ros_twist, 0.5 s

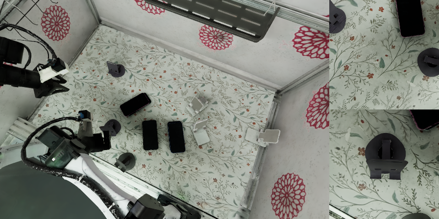R 136 115 183, 37 18 -91, 51 -86 4, 93. L 251 295 273, 39 -32 -86, -66 -75 -2, 31. Camera 161 -170 853, 27 13 -95, 43 -90 0

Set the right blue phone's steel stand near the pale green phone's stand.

right_twist: {linear: {x: 0.001, y: 0.001, z: 0.000}, angular: {x: 0.00, y: -0.01, z: 0.00}}
right_gripper: {position: 0.093}
left_twist: {linear: {x: 0.000, y: 0.000, z: 0.000}, angular: {x: 0.00, y: 0.00, z: 0.00}}
left_gripper: {position: 0.032}
